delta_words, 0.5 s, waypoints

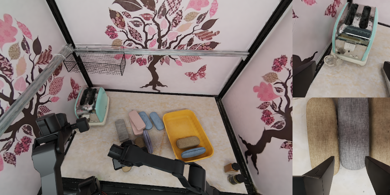R -88 786 210, -10 95 28, 94 0 33, 39. L -376 568 307, -27 61 75, 94 0 34, 86. Camera 885, 0 77 64, 100 0 0

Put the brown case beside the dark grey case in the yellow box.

R left 64 down 6 away 8 tipaway 2 ccw 5 open 2 L tipaway 0
